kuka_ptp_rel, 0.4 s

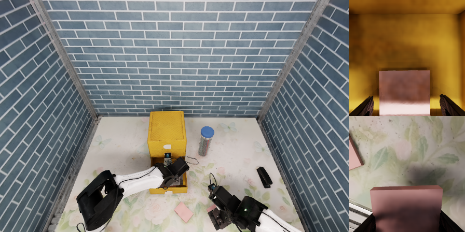R joints 49 53 36 -59 5 20, 124 -188 84, 22 11 -97, 46 -89 1, 74. L joints -51 108 70 -35 -19 -51, 294 35 44, 41 1 -91, 6 -100 2, 86. Camera -65 0 888, 68 1 -73, 2 -100 0

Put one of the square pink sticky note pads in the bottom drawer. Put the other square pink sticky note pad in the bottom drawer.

R: GRIP(63.3)
L: PTP_REL {A1 -1.52, A2 -5.19, A3 1.81, A4 -8.23, A5 -1.72, A6 -1.02}
L: GRIP(86.5)
